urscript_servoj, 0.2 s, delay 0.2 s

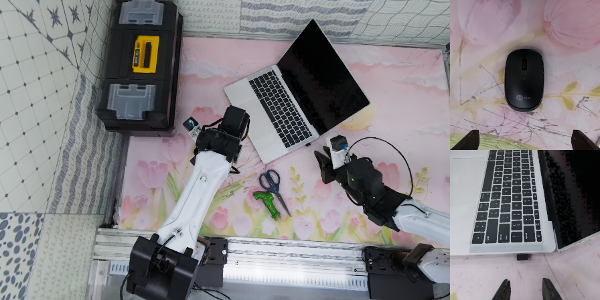R joints 42 90 30 24 13 8, 310 -69 62, 73 37 -58, 46 -89 1, 30. L joints -19 84 62 -62 -15 -63, 270 264 111, 16 20 -97, 72 -69 -2, 79. Camera 113 217 836, 24 2 -97, 6 -100 0
servoj([0.7303, 1.5652, 0.5202, 0.4130, 0.2356, 0.1388]) # right
rq_move(172) # right
servoj([-0.3295, 1.4643, 1.0811, -1.0772, -0.2655, -1.1005]) # left
rq_move(34) # left

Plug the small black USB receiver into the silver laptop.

servoj([0.7303, 1.5645, 0.5201, 0.4120, 0.2344, 0.1392]) # right
servoj([-0.3321, 1.4660, 1.0804, -1.0793, -0.2805, -1.1020]) # left
rq_move(32) # left
